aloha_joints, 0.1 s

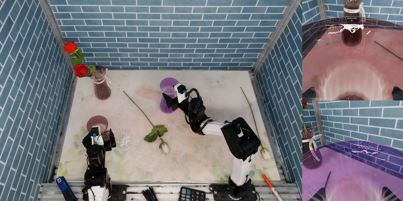R joints 31 109 55 54 -7 -1, 452 -8 199, 78 62 -1, 62 -78 0, 67. L joints 6 11 6 -8 0 -1, 246 333 146, 96 11 -25, 11 -99 2, 93. Camera -224 94 1158, 54 0 -84, 0 -100 0
[0.103, 0.195, 0.097, -0.148, -0.007, -0.025, 1.00, 0.546, 1.911, 0.964, 0.937, -0.129, -0.010, 0.73]

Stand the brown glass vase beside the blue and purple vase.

[0.116, 0.223, 0.078, 0.007, 0.011, -0.004, 1.00, 0.542, 1.966, 0.904, 1.066, -0.134, 0.000, 0.56]
